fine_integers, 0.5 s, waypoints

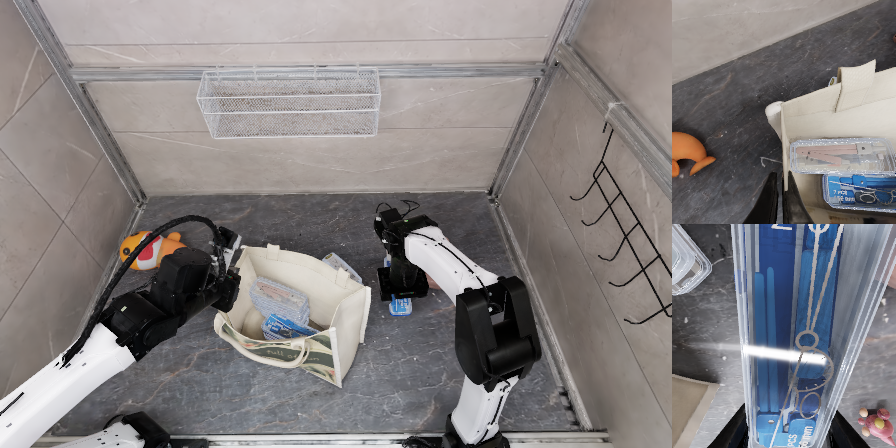R 307 -207 101, 0 -5 -100, 9 -99 5, 52. L 294 153 235, 76 -24 -61, -39 -91 -13, 3. Camera -130 -61 886, 65 0 -76, 0 -100 -1
30682,-20677,10126,30901,1379,0,5232,29403,15292,23514,26834,-6495,13652,257

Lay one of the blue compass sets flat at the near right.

32475,-19749,4613,31361,1547,-56,4541,29400,15272,23525,26842,-6501,13635,0
